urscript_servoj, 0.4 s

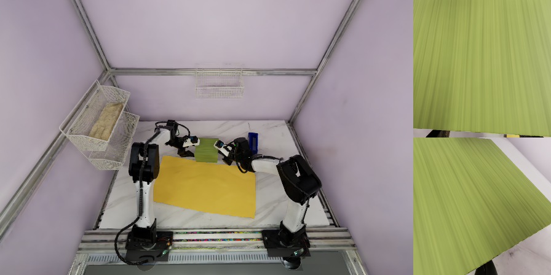R joints 28 108 58 15 -16 -30, 421 -30 83, 57 61 -55, 81 -51 28, 0. L joints -7 128 100 -51 49 87, 440 117 77, 1 -76 -64, -99 10 -14, 64. Camera -122 60 885, 63 -1 -78, -1 -100 1
servoj([0.4845, 1.8823, 1.0173, 0.2664, -0.2797, -0.5304]) # right
rq_move(255) # right
servoj([-0.1249, 2.2400, 1.7449, -0.8915, 0.8541, 1.5205]) # left
rq_move(78) # left

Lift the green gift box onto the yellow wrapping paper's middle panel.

servoj([0.5974, 1.7330, 0.7662, 0.4180, -0.1975, -0.4701]) # right
servoj([-0.1502, 2.0128, 1.3604, -0.7030, 0.8932, 1.5237]) # left
